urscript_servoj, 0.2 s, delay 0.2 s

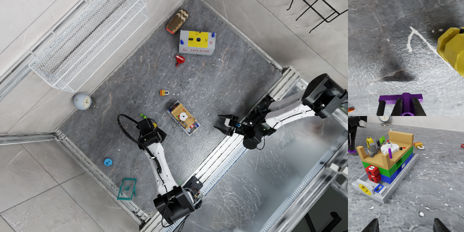R joints 90 74 7 24 61 39, 145 -90 72, 87 37 -32, 39 -92 0, 60. L joints -19 109 74 -57 0 -25, 316 192 38, -5 1 -100, 10 -99 -2, 12. Camera 289 91 928, 5 -5 -100, -73 -68 0
servoj([1.5779, 1.2844, 0.1228, 0.4210, 1.0607, 0.6749]) # right
rq_move(96) # right
servoj([-0.3331, 1.9108, 1.2992, -0.9996, 0.0007, -0.4393]) # left
rq_move(222) # left

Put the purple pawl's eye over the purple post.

rq_move(97) # right
servoj([-0.5270, 1.8630, 1.6175, -1.3564, 0.0029, -0.0187]) # left
rq_move(238) # left
